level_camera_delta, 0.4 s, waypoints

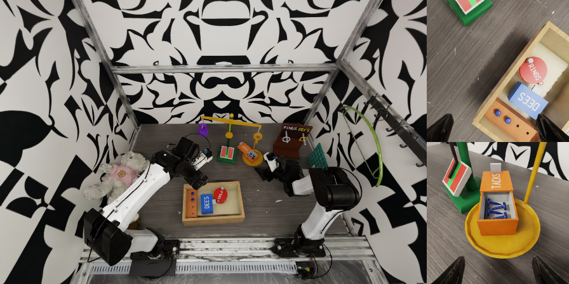R 263 844 511, -56 41 72, 78 -3 62, 71. L -66 700 375, 34 90 28, 64 -1 -77, 88. Camera 903, 0 78 62, 100 0 0

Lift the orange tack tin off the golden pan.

R494487511507498502501 L500500500500501500501
